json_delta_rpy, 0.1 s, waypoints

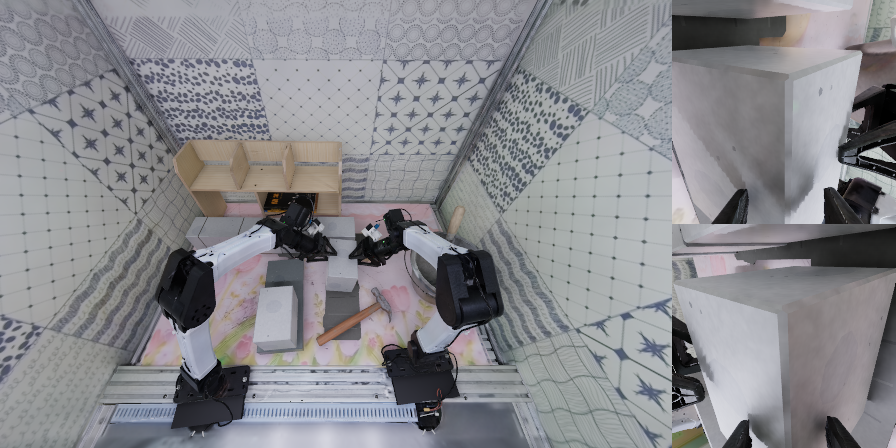R 304 -151 131, 6 78 -62, -10 -61 -78, 40. L 319 -60 144, -8 -73 -67, -9 -67 74, 41. Camera -75 -44 804, 63 -6 -78, -10 -100 0

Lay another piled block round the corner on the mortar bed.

{"right": {"position": {"x": -10.2, "y": 19.1, "z": 12.0}, "rotation": {"roll": 10.5, "pitch": -1.1, "yaw": 4.3}, "grip": 0.42}, "left": {"position": {"x": -3.3, "y": -33.8, "z": 12.0}, "rotation": {"roll": -7.0, "pitch": -4.1, "yaw": -3.8}, "grip": 0.44}}
